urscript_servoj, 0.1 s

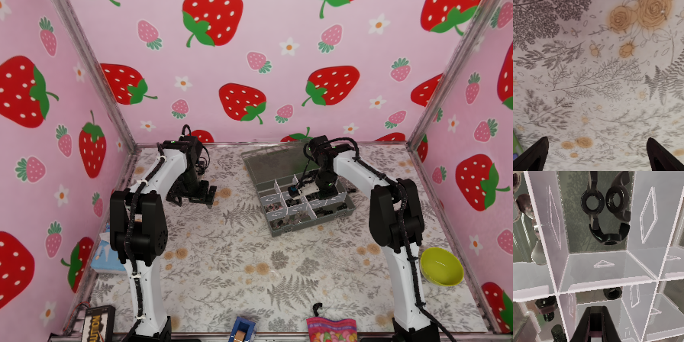R joints 19 134 112 -59 0 -87, 465 -148 53, 15 6 -99, 95 26 16, 11. L joints -7 121 103 -73 -1 0, 402 256 102, 0 0 -100, -12 -99 0, 96. Camera -124 46 900, 64 1 -77, 0 -100 -2
servoj([0.3305, 2.3301, 1.9527, -1.0286, -0.0061, -1.5234]) # right
rq_move(225) # right
servoj([-0.1296, 2.1103, 1.8008, -1.2667, -0.0123, -0.0037]) # left
rq_move(0) # left

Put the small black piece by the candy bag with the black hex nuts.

servoj([0.3367, 2.3423, 1.9520, -1.0100, 0.0096, -1.5268]) # right
rq_move(255) # right
